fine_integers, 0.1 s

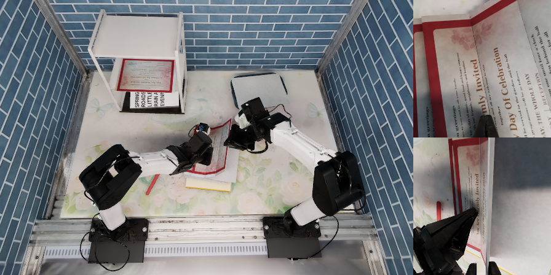R 284 -86 127, 10 56 -82, -13 -81 -57, 11. L 295 -7 45, 51 -39 -77, -37 -90 21, 0. Camera -123 17 963, 46 -3 -89, -2 -100 2
28380,-8636,12703,-25328,2069,-804,1079,29472,-720,4530,26503,-4237,8570,0

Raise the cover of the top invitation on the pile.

28072,-9185,12332,-25767,2516,-634,958,28158,451,2411,27241,-4517,7593,0
